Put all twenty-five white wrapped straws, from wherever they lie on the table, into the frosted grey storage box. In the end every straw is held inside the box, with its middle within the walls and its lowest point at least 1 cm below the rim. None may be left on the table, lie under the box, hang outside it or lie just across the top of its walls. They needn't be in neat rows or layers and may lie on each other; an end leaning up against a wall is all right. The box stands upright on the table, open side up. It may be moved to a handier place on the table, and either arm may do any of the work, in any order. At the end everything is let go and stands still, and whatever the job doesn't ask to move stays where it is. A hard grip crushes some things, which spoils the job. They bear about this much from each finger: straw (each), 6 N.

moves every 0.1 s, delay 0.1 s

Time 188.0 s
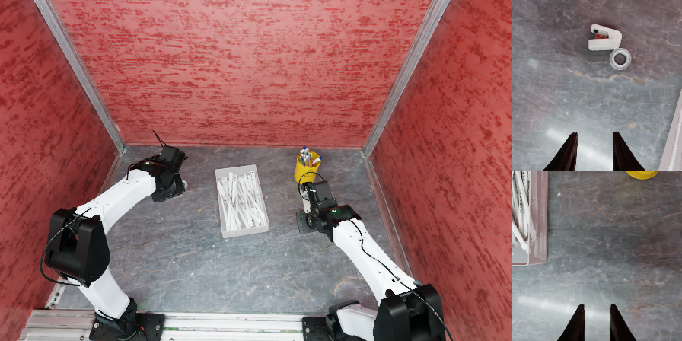C551 R548691354491588547598500519021 L430691381480589540590500544032

hold
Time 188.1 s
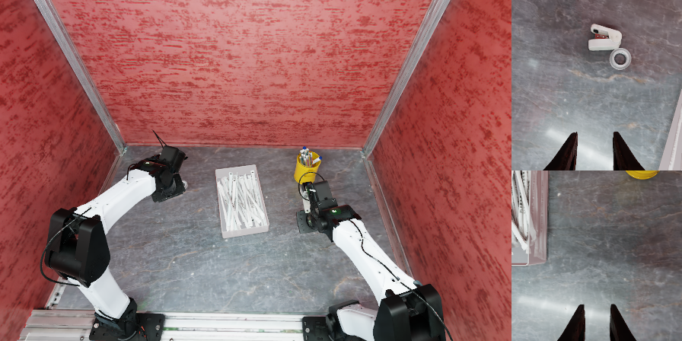C551 R548691354491588547598500519021 L430691381480589540590500544032

done
